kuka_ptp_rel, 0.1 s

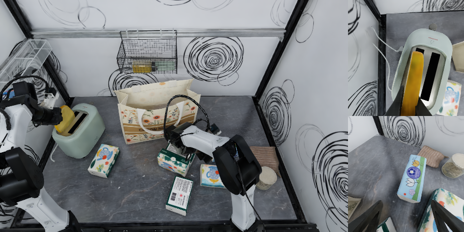R joints 36 111 78 -70 54 105, 334 -225 125, 38 -73 -57, -89 -47 0, 84. L joints 21 102 96 -56 11 19, 420 432 211, 51 -2 -86, -2 -100 1, 15. Camera -127 -51 879, 64 -1 -77, -1 -100 1

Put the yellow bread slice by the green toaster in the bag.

R: GRIP(84.0)
L: PTP_REL {A1 -0.01, A2 -0.03, A3 -0.14, A4 0.01, A5 0.13, A6 0.14}
L: GRIP(6.0)
